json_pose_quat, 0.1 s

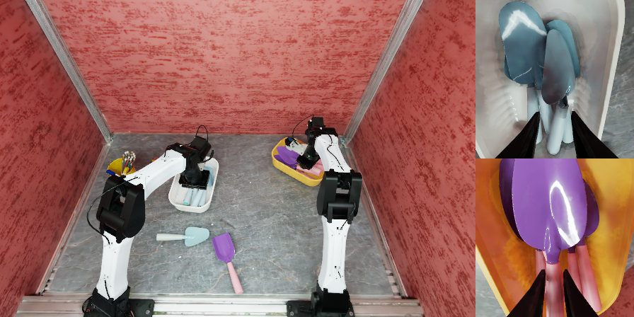R 531 -330 62, 26 0 -97, 73 -66 20, 22. L 415 101 63, 17 -6 -98, -16 -99 3, 43. Camera -118 -45 892, 63 0 -78, 1 -100 1
{"right": {"position": [0.531, -0.330, 0.062], "rotation": [0.055, 0.903, 0.410, 0.120], "gripper": 0.022}, "left": {"position": [0.415, 0.101, 0.063], "rotation": [0.022, 0.993, -0.078, 0.086], "gripper": 0.043}}

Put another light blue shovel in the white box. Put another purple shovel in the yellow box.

{"right": {"position": [0.529, -0.326, 0.053], "rotation": [0.044, 0.903, 0.412, 0.116], "gripper": 0.040}, "left": {"position": [0.389, 0.121, 0.110], "rotation": [0.012, 0.980, -0.183, 0.081], "gripper": 0.048}}
